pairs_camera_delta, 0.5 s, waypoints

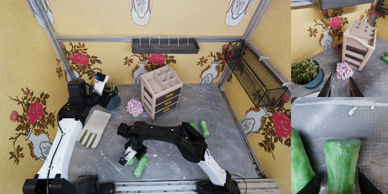R -60 326 856, -11 76 64, -80 -46 40, 61. L -167 -29 738, 52 -36 78, 83 43 -36, 30. Camera 885, 1 -65 -76

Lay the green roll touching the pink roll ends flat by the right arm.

R: position x=-1 y=+2 z=+2 rotation rx=+0.1 ry=+0.6 rz=+0.3 grip=-61 | L: position x=+0 y=+0 z=+0 rotation rx=+0.1 ry=+0.0 rz=+0.0 grip=+1
